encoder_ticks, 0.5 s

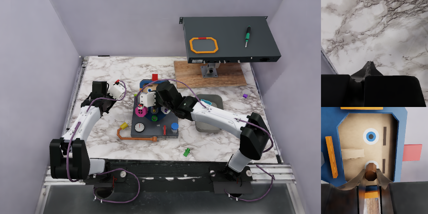R joints 53 96 75 -13 15 -60, 342 34 207, 68 49 -55, 62 0 78, 17. L joints -3 76 50 -24 1 38, 333 313 112, 63 -3 -78, -52 -76 -39, 0. Camera -164 42 956, 49 -1 -87, -1 -100 1
2654,3137,2907,1898,2221,1371,17,2013,2910,2612,1769,2059,2482,0

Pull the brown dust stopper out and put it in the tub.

2672,3114,2910,1868,2237,1382,2,2013,2910,2612,1769,2059,2482,50
